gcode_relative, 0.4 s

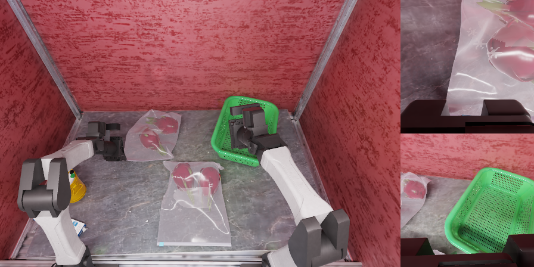R 402 -207 216, 77 17 -61, 21 -98 0, 35. L 436 269 31, 51 -28 -82, -14 -96 24, 11. Camera -119 -61 886, 64 -1 -77, 0 -100 1

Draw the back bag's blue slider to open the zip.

T1 G91 G1 X24.3 Y40.2 Z-5.7 A0.2 B-1.0 C4.3 S20.5
T2 G91 G1 X14.1 Y25.5 Z-0.4 A0.0 B0.3 C-5.1 S0.0
